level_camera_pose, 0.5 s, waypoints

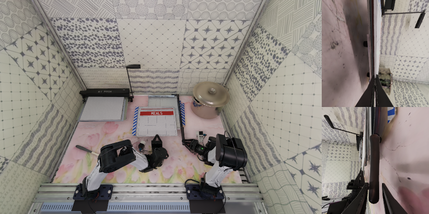R 167 846 395, -79 27 55, 32 95 0, 32. L -15 826 426, -1 16 99, -1 -99 16, 3. Camera 888, 1 77 64, 100 -1 0
R542711349421527555532595500032 L496706356499516599499401516003

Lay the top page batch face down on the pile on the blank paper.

R542711349421526555531595500031 L496687359500505600498400505000
